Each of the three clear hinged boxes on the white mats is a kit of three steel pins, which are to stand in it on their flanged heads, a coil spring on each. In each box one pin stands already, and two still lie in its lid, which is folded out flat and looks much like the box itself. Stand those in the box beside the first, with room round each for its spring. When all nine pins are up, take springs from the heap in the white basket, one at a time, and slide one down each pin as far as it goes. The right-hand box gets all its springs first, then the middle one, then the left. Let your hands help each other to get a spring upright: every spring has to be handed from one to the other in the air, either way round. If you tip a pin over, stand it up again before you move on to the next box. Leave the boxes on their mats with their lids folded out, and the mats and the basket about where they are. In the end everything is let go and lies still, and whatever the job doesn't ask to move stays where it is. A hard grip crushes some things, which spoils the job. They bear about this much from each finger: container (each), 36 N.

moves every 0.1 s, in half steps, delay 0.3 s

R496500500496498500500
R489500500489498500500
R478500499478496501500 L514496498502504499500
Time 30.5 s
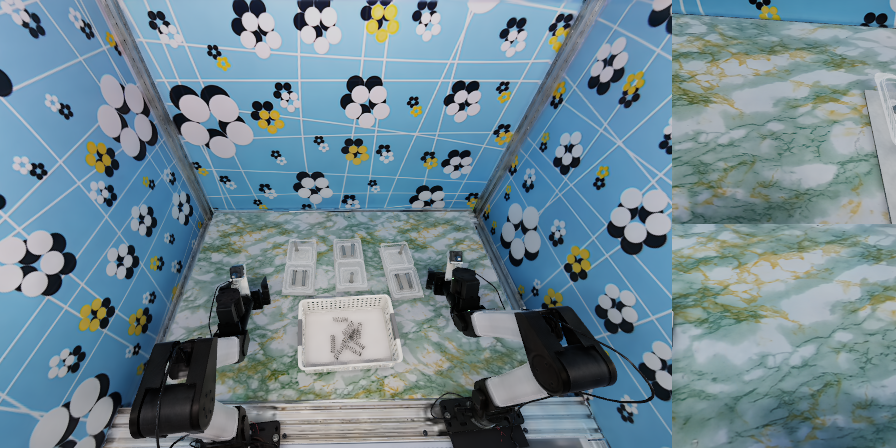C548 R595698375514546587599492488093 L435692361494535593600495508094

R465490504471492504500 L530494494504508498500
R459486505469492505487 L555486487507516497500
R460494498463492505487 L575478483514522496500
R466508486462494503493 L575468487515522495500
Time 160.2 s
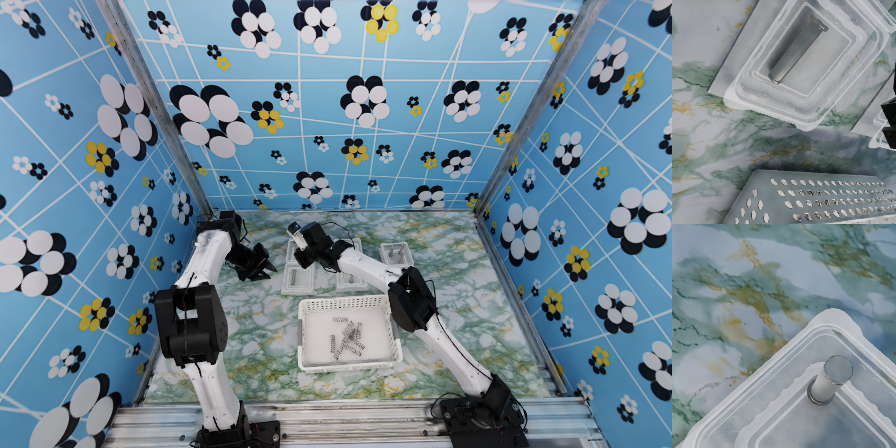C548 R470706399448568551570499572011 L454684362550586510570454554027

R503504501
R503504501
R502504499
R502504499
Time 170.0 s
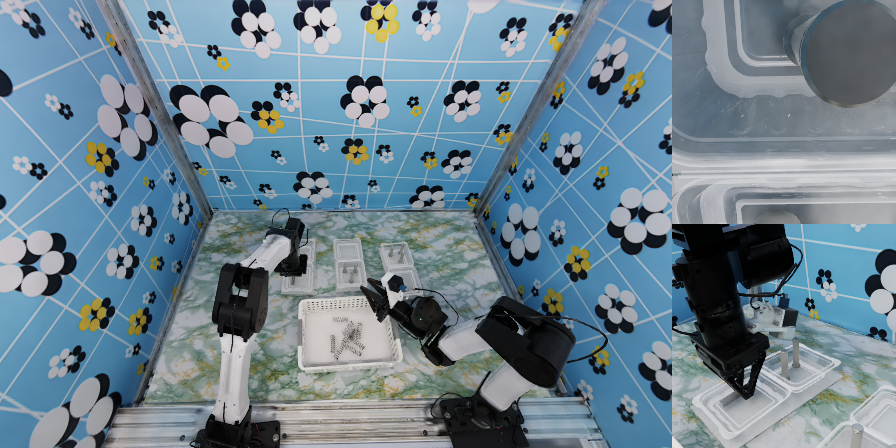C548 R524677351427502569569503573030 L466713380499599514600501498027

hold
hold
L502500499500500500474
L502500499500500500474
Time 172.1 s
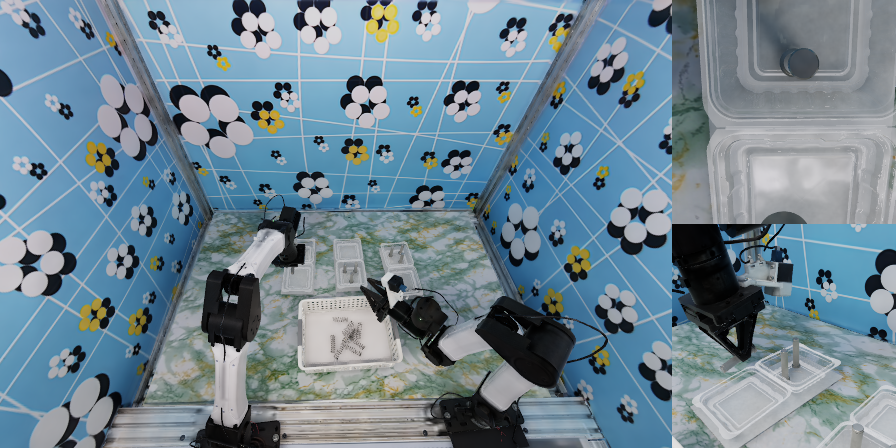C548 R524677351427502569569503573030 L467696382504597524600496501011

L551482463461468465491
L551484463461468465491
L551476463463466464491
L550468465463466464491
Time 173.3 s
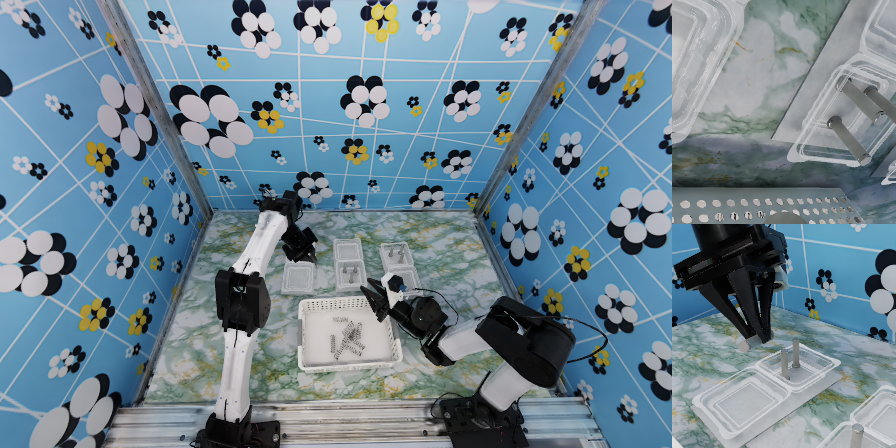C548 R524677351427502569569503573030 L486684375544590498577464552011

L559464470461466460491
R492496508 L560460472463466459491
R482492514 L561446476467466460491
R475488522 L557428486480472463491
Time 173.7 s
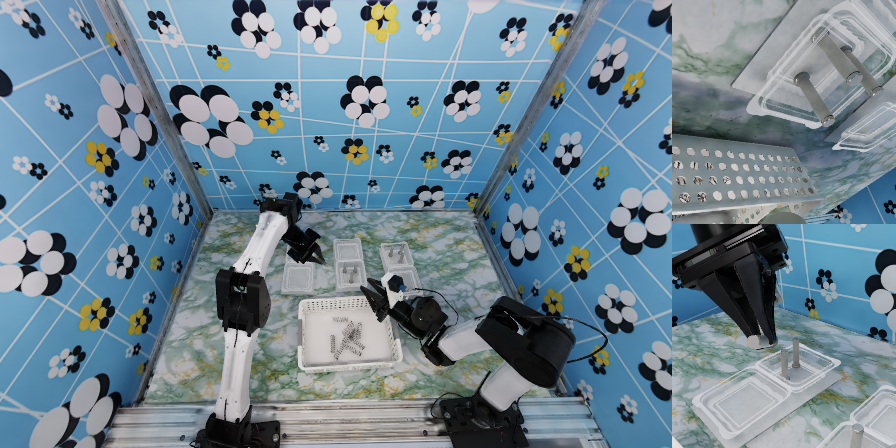C548 R524677351427502569569503573030 L493683370560579490560464572011

R473496523 L549422492488478466491
R476508521496500495500 L541430493492482471491
R482518519492500492500 L532440493492486475490
R487522514492500492500 L526446491494488481491
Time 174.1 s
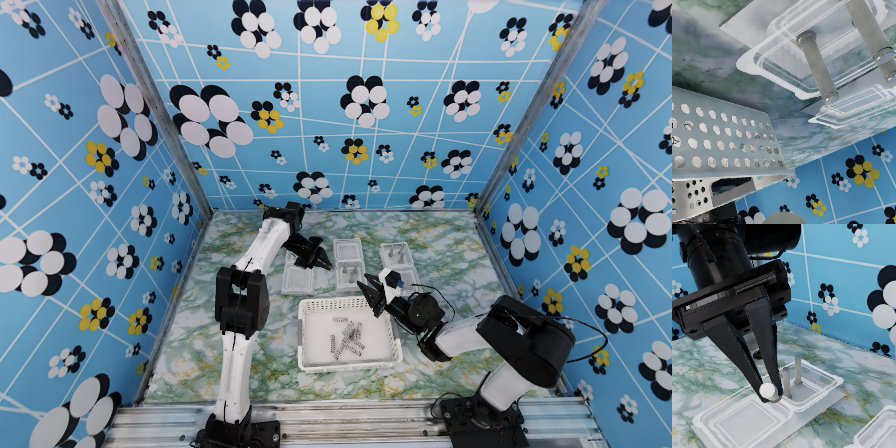C548 R521672353427498568568503573030 L499683367571570487545471584011

R488518512493500494500 L525446492497492482490
R488516512493500494500 L524446490497494484490
R486516513494500496500 L522446490500494485490
R486516513496500495500 L521448489498494486491
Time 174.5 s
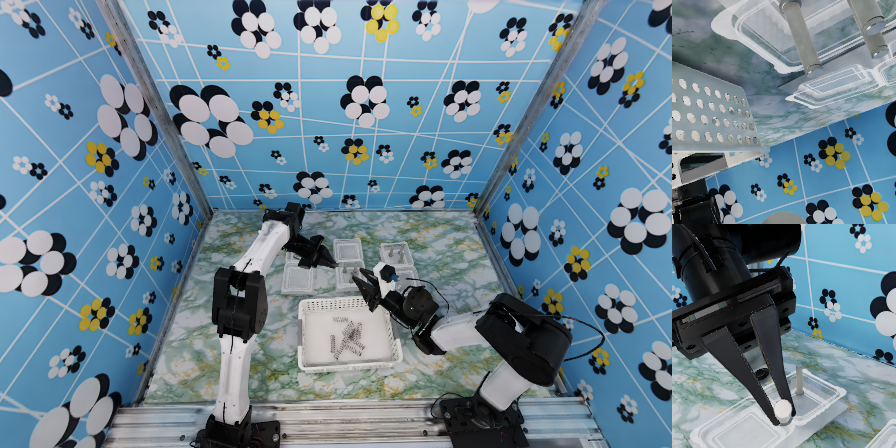C548 R518671356427498568568503573030 L502682367577563489535473590011

R491518508496500495500 L519450489499496487491
R494520507495500493500 L517448493502498488490
R497518503496500495500 L514452492502500490490
R499516503496500495500 L513452490504500489490
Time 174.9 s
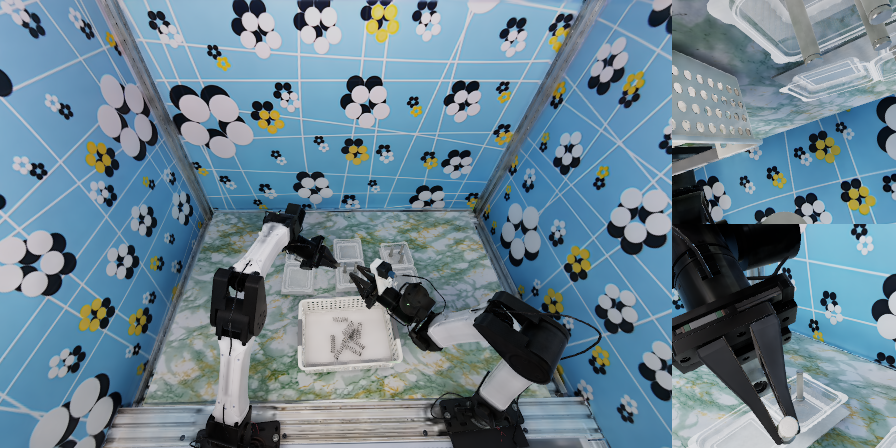C548 R516670358427499568568503573030 L503681366579561490532474591011

R499516503 L511452491504500489490
R499516503 L511454491504500489490
R499514503 L509458492503502492490
R499510503 L508474494
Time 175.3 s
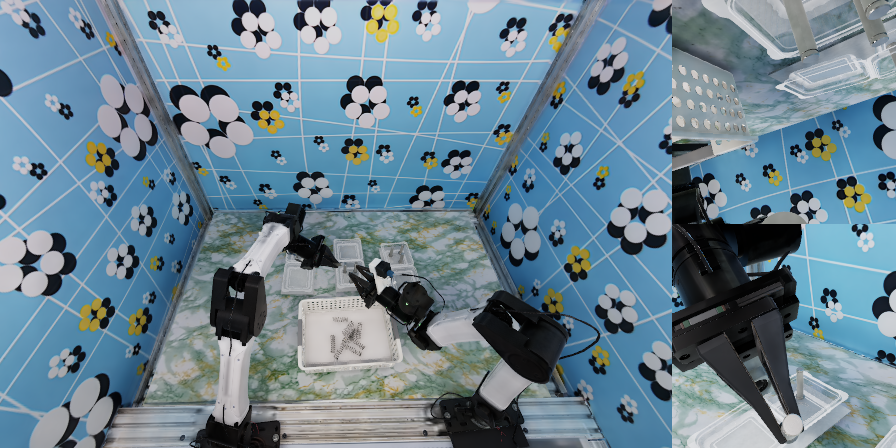C548 R516671358427500568568503573030 L504680366580560490531474591011

R501506502 L503490497
hold
hold
hold
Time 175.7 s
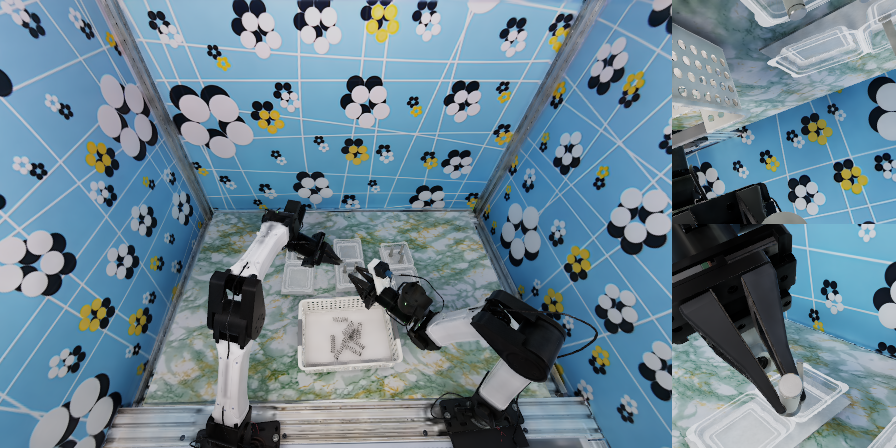C548 R516673358427502568568503573030 L505675365582557491530471591011

hold
hold
L499504503
L501504502
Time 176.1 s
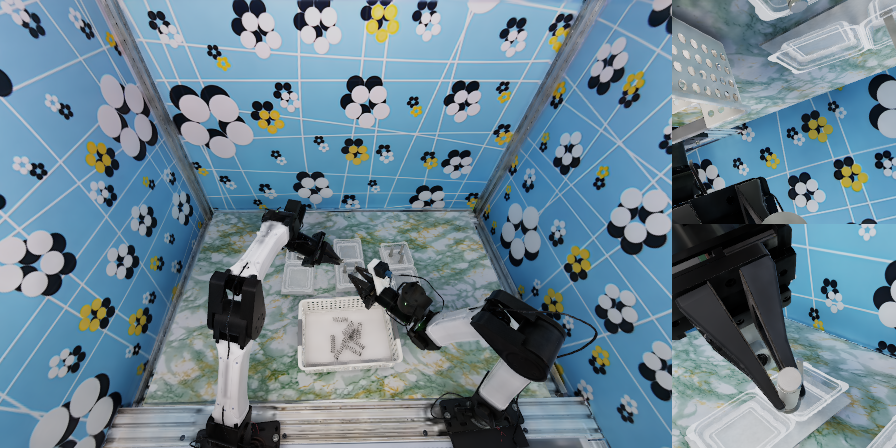C548 R516673358427502568568503573030 L505674365582557491530471591011

L501504502
L501508502
L499506503
L499506503
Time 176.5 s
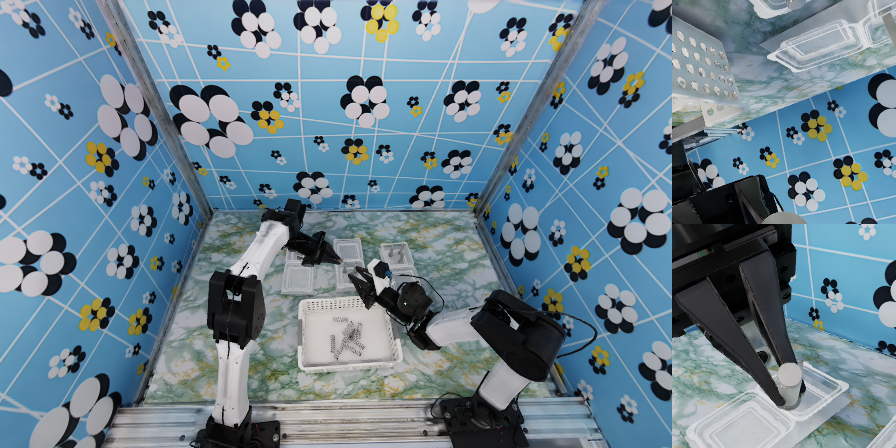C548 R516673358427502568568503573030 L505674365582557491530471591011

L499506503
L500508500
L500508500
L500508500
L500506500
L500506500
R493496505 L500506500
R488494512 L498506501
R477490523 L498506501
R474490526499502498500 L500506500
R475496524 L500506500
R485506515496502495500
R488510512496502495500
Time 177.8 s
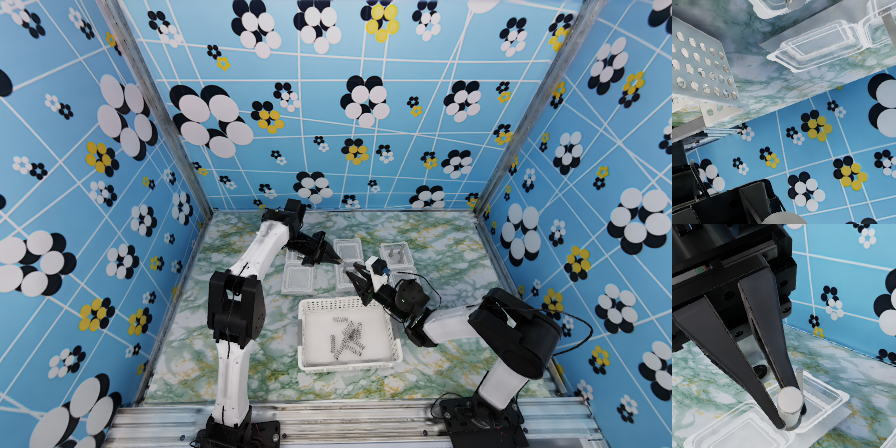C548 R513671361427500568568503573030 L505674365582557491530471591011

R487512510496502495500
R486506513
R487502510
R488500507
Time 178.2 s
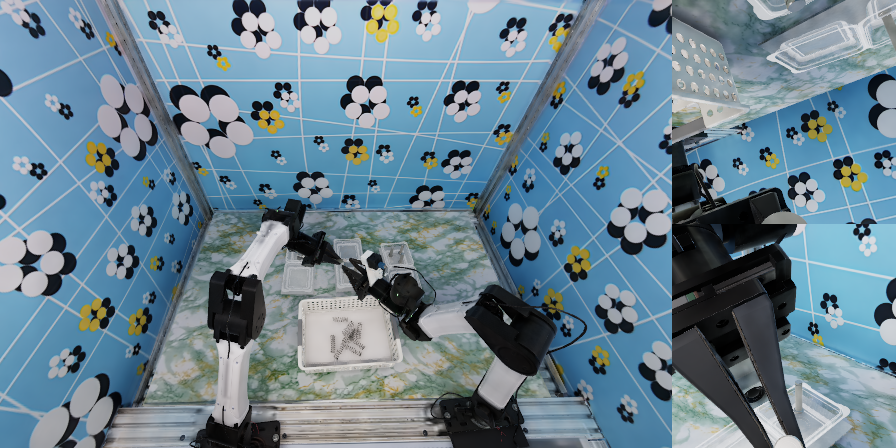C548 R511670364427500568568503573030 L505674365582557491530471591011

R488502507
R490504507
R491506504496502495500
R494510501496502495500
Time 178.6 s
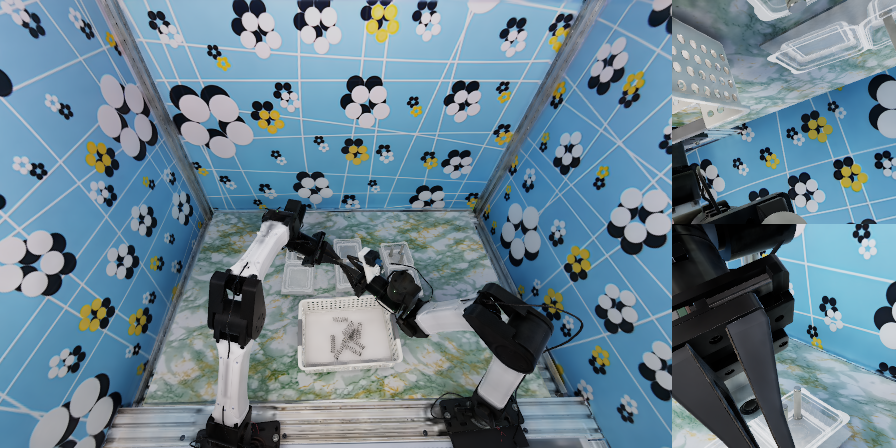C548 R509668365427499568568503573030 L505674365582557491530471591011

R494510501
R496508500
R496506500
R496506500
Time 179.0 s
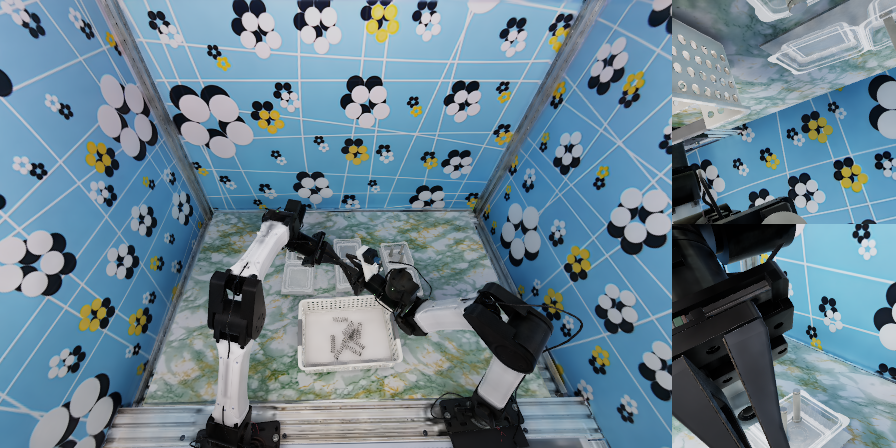C548 R509668366427500569569502573030 L505675365582557491531471591011

R497504499
hold
hold
R500500500500498500469
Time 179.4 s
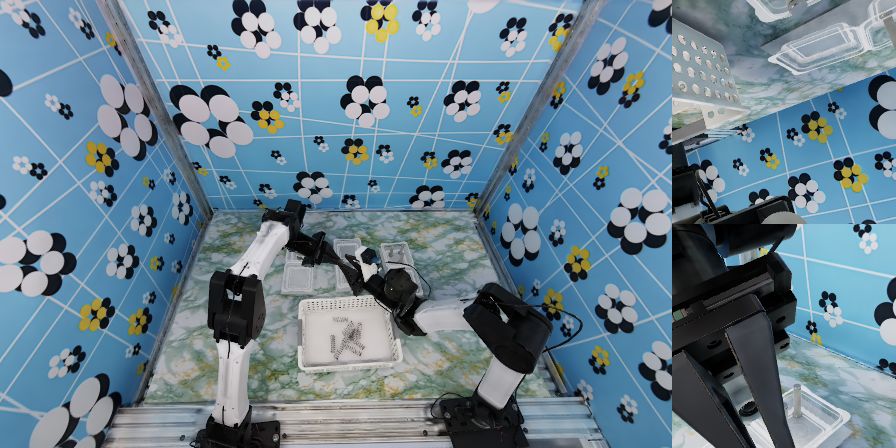C548 R508669366428502569569502572030 L505675365582557491531471591011

R500498500500498500469
R500498500500498500489
R500498500500500500490
R501498502500500500490
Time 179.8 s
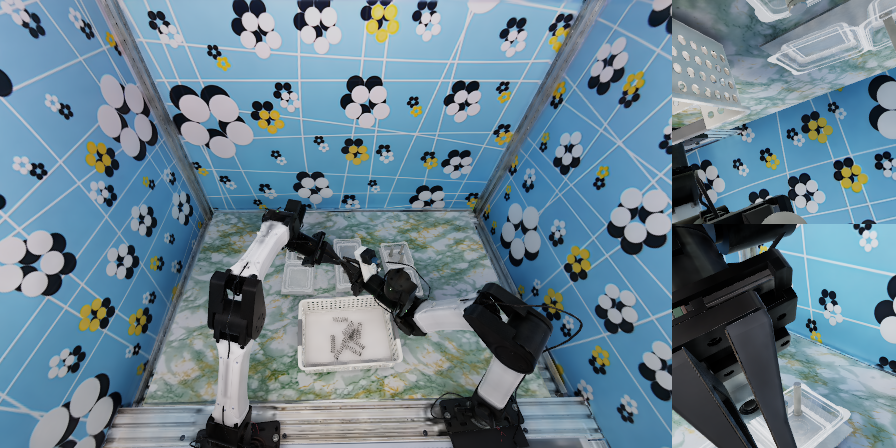C548 R508669366428502569569502572011 L505675365582557491531471591011

R500498500500500500490
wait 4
L498500501500498500514
L496500502500500500511
L494498502500500500519
R502494499 L494494502502500499510
R502492499 L488488503502500499506
R502492499 L482482503
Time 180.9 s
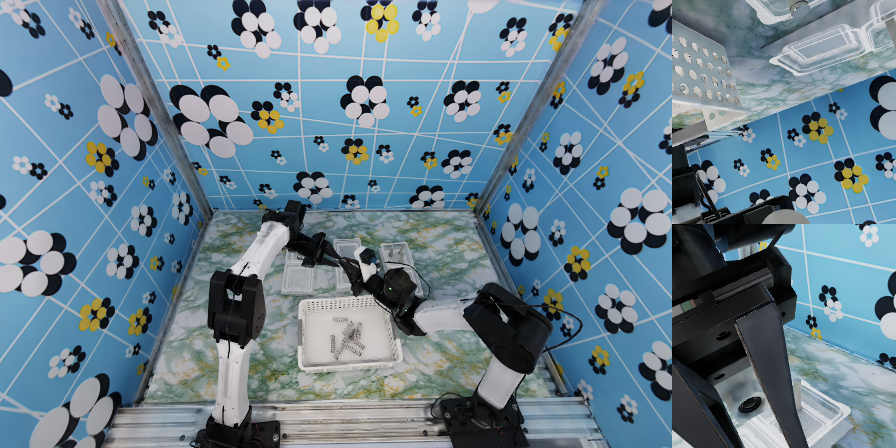C548 R508670366428504569569503572011 L505675365581557490531472591025

R502492499 L462472503504500500500
R502492499 L445464504507500501500
R502492499 L425468493513502505500
R502492499 L413478481517506510500
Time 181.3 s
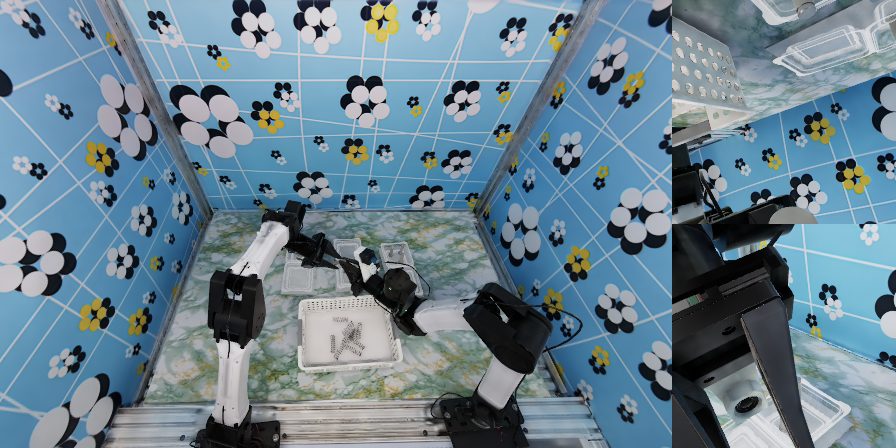C548 R508670366428504569569503572011 L504675365581557490531472591031

R502494499 L425482473517506510500
R498496505500500500490 L425478463525508513500
R494502511497500497490 L424474456532510514500
R490506517496500495490 L416474456538512516500
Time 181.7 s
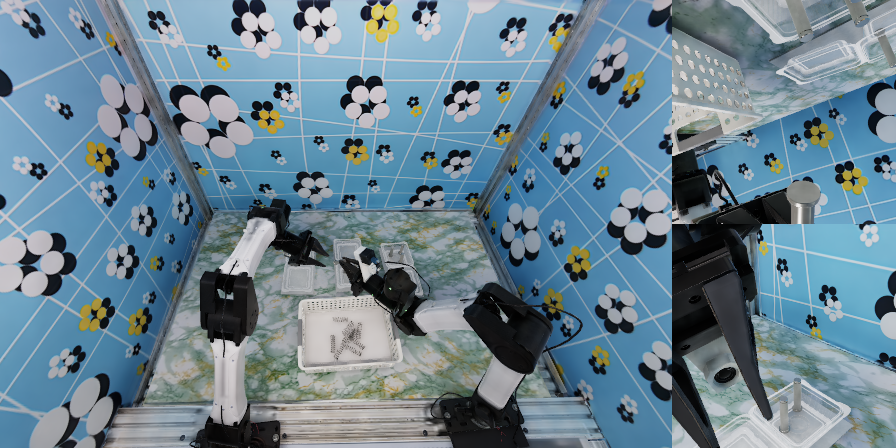C548 R508670366428503569569502572011 L492675365579560492531471590031

R488510514495500493490 L435476471532508512500
R484526524488502488490 L434482474532510512500
R478544536480502480490 L432488468531510515500
R472552547476504475490 L419490463535510515500
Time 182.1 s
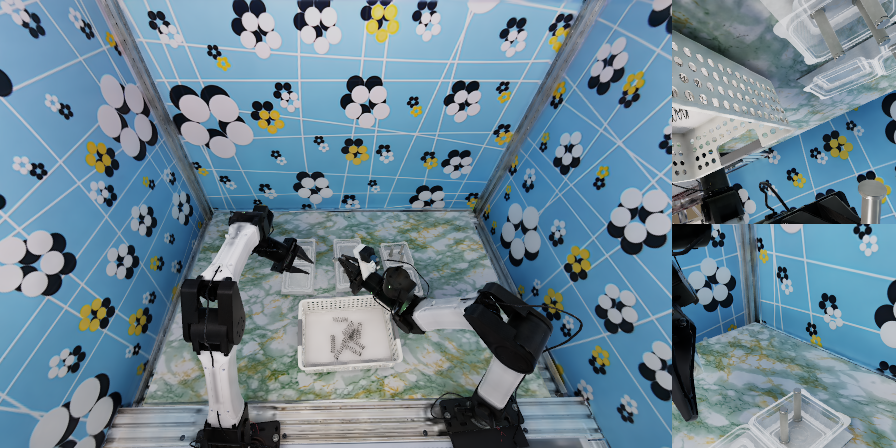C548 R507667367428501569569502572011 L482674360576565496535464586031

R481558537477504477490 L435482476532508512500
R479572537473504473490 L436480478534510514500
R475580543469504470490 L432486475535512515500
R467578556469504468490 L419492463537512519500
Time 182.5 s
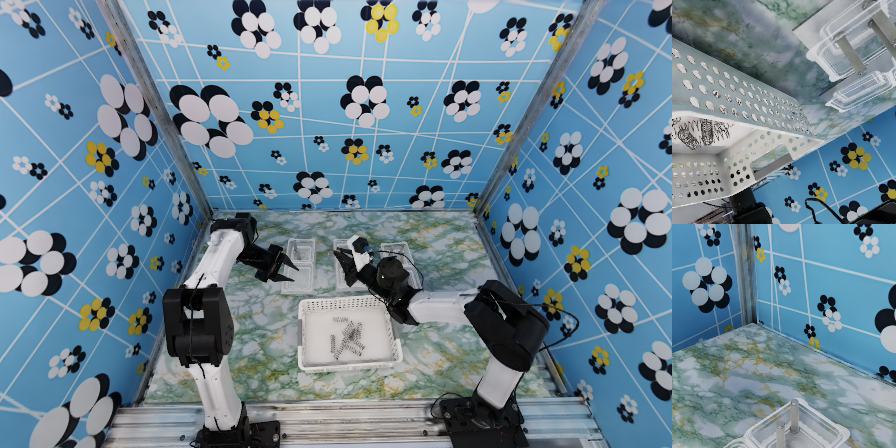C548 R503665372428505569569502572011 L471676355572569500540459582031

R481570541473504473490 L435486476531510515500
R484576539472504471490 L436484478533510516500
R483580540469504468490 L434488474534512518500
R473580553468506466490 L419492463537512519500
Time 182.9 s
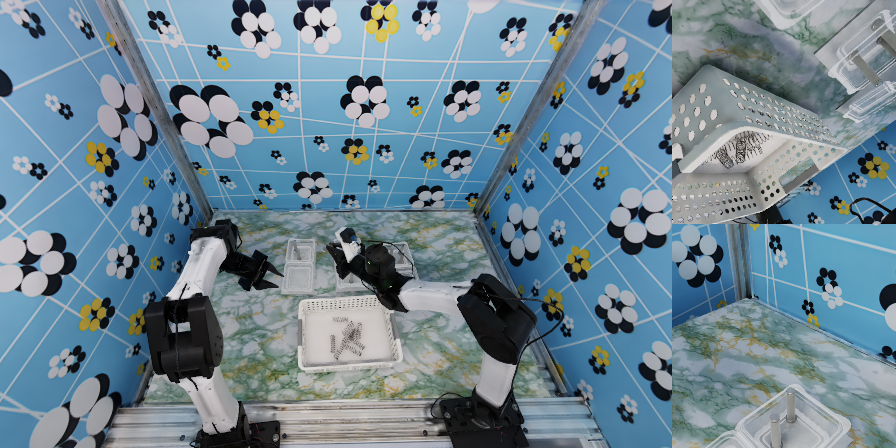C548 R497669380430519569570502571011 L459676350567574507545452575031

R485572537473504473490 L435486476531510517500
R488578533472504471490 L438488477531512517500
R487586536469506468490 L434492474534514518500
R477582547468506466490 L421494464535512520500
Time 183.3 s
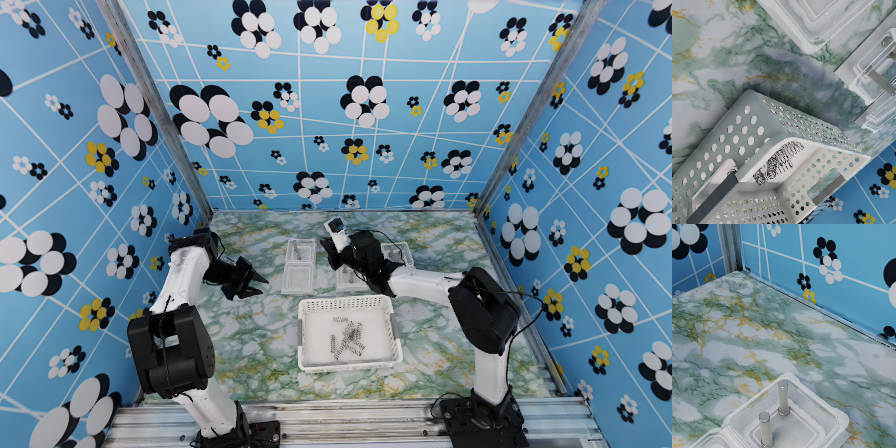C548 R492672386432529568571502570011 L450677346564576513549447569031

R488574533472506471490 L437488475529510518500
R498576525472504471490 L446486480529512518500
R502578521472504471490 L455488480527514517500
R498574525475504474490 L451490478526512515500
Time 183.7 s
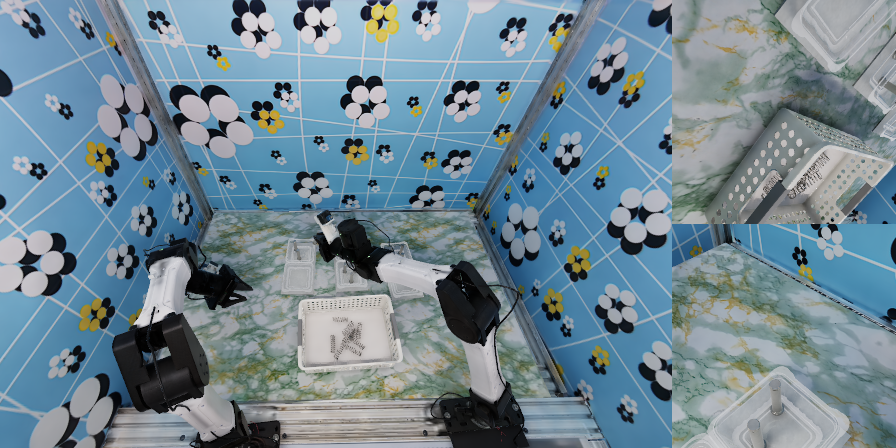C548 R486675394437542565572501569011 L438678341559578521554443561031

R500572520476504475490 L455488480523510514500
R503570512479504476490 L464486483521510513500
R506564508480504480490 L475486487518508512500
R509560505483504481490 L479486487516508511500
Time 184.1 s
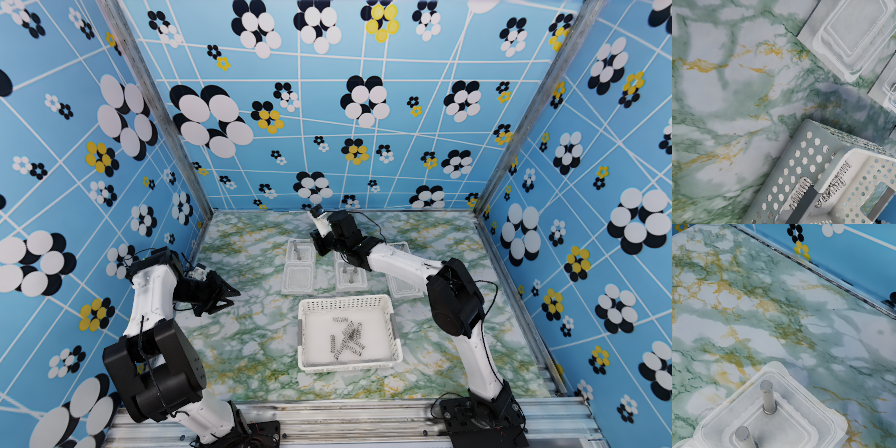C548 R484679398441551562573501569011 L431679338556579526559440554031

R509556505484504483490 L480484489516506511500
R508554508484504483490 L480484489516506511500
R506552508485504485490 L479486487515504509500
R506554508485504485490 L480486489513504510500
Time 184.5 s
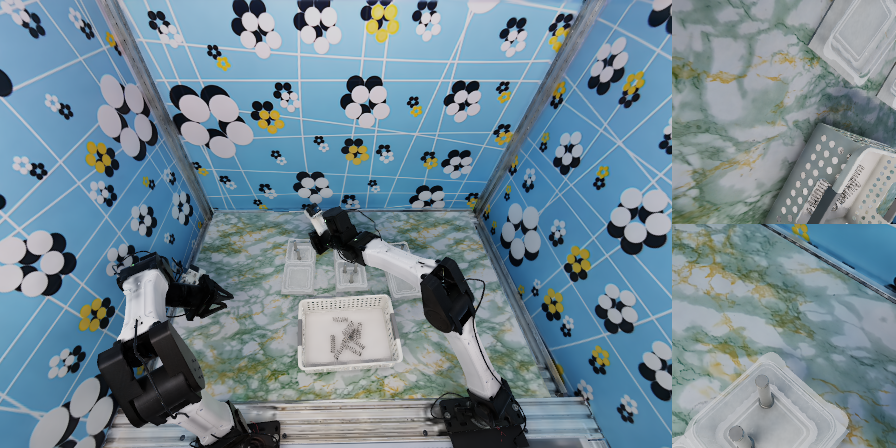C548 R483681400444556561573500568011 L428679337555579528562439550031

R511554504487504486490 L483484492513504510500
R512552502487502486490 L489484496510504509500
R513550499488502488490 L494484496509504507500
R511546500491502489490 L495484498509502507500
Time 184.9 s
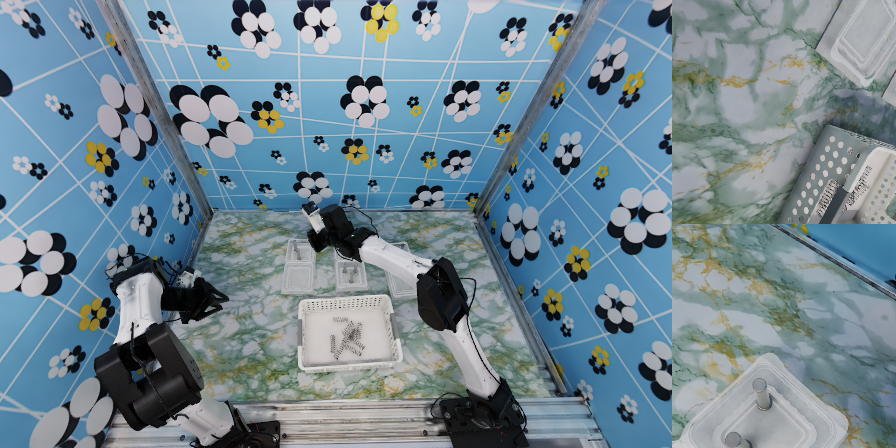C548 R482682401445558560573500568011 L425680336554579530563439548031

R511544500492502491490 L495484498508502508500
R511544500492502491490 L495484498507502506500
R511540500492502492490 L497484497507500506500
R509528500495502493490 L497490499
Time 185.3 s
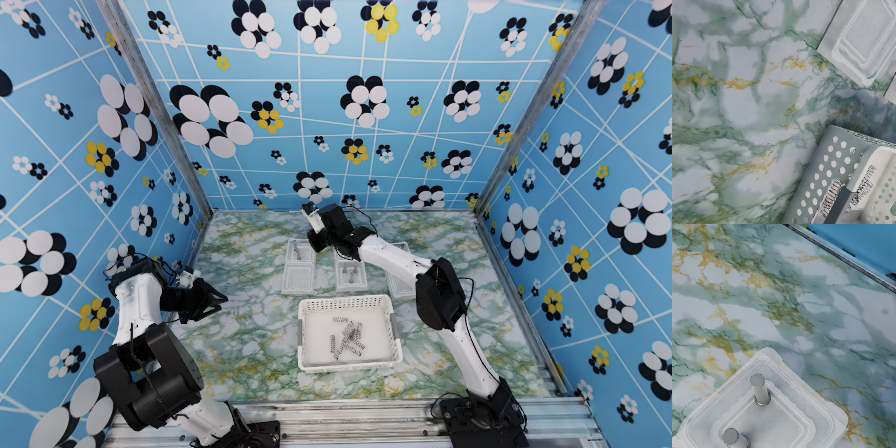C548 R482683401446560559573500568011 L425680335554579530564439546031

R504510500 L497494499
hold
R498494501
R496494500
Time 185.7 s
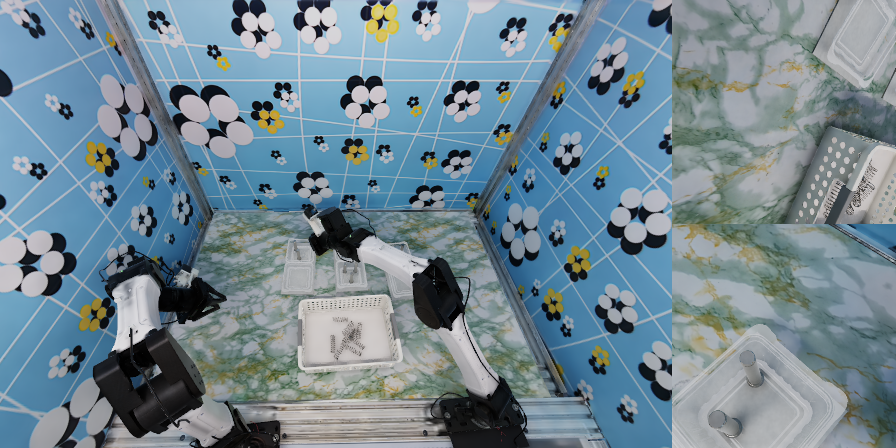C548 R484689401449565557574499567011 L424677335552579532566439544031

R497494499
R497496499
hold
hold
hold
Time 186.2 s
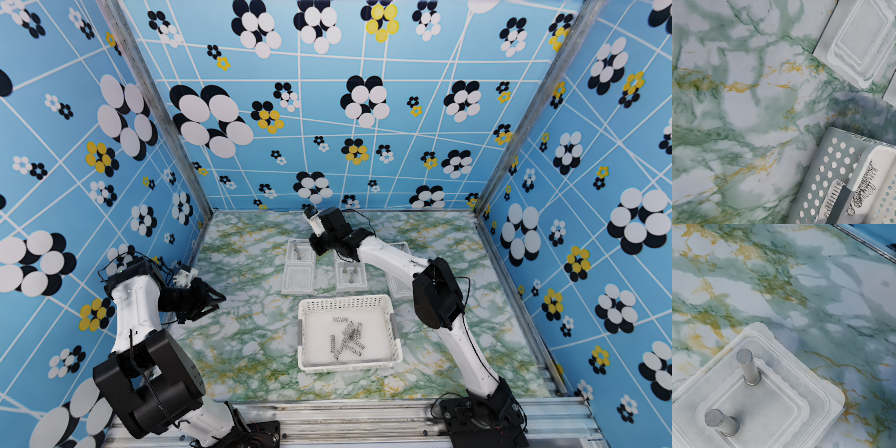C548 R484688401449564557574499567011 L424677335551579533566439544031

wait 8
R492504508
R486510513
R470528526502500504490
R460548535
R472550525
R481560517
R490556507494500496490
R488546507
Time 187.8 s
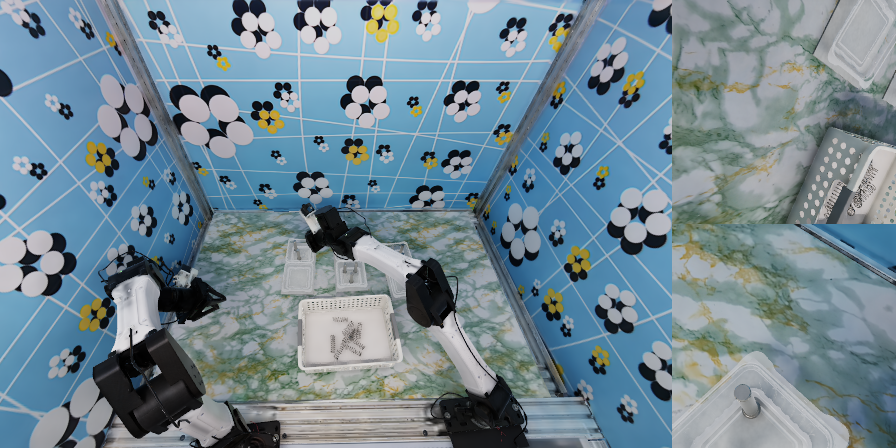C548 R478691407447561559574499567011 L424677335552579532566439544031

R492546506
R494544502
R494536502497500497490
R494528502
